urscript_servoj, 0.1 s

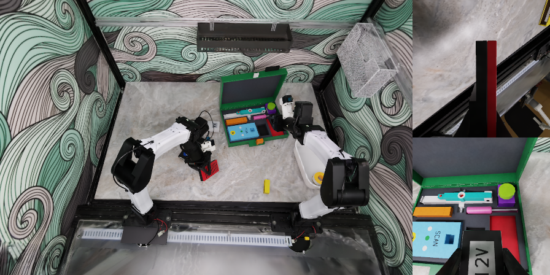R joints 2 89 56 -10 -13 -2, 426 -246 140, 71 26 -66, 24 -96 -12, 44. L joints -34 100 71 -70 37 -9, 172 65 106, -43 -42 -80, -25 -79 56, 18. Camera -159 45 956, 50 3 -86, 3 -100 -1
servoj([0.0400, 1.5565, 0.9753, -0.1669, -0.2338, -0.0399]) # right
rq_move(133) # right
servoj([-0.5968, 1.7449, 1.2361, -1.2136, 0.6375, -0.1624]) # left
rq_move(206) # left

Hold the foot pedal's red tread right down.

servoj([0.1140, 1.6547, 0.9512, -0.0360, -0.1620, 0.0436]) # right
rq_move(168) # right
rq_move(255) # left
